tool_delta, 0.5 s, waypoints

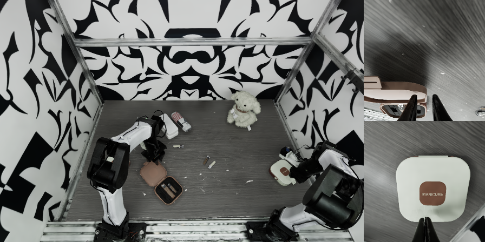R 510 822 344, -9 98 15, 85 0 53, 0. L -109 830 416, 15 98 -15, 71 0 70, 18. Camera 885, 1 78 63, 100 -1 0

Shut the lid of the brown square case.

R500499501500500500500 L502501507500499500501
